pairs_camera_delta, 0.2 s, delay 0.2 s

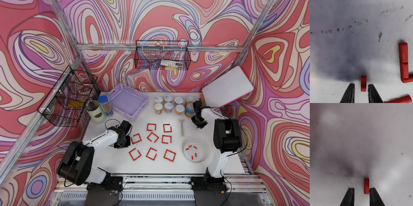R 333 168 976, 22 49 85, 57 64 -52, 18. L -212 293 883, -4 54 84, 98 -13 13, 19. Camera 896, 1 -63 -78

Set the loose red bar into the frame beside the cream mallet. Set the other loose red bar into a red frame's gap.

R: position x=-1 y=+15 z=+8 rotation rx=-0.9 ry=-0.1 rz=+0.0 grip=+1 | L: position x=+2 y=+6 z=+7 rotation rx=+0.0 ry=+1.1 rz=+0.4 grip=-1
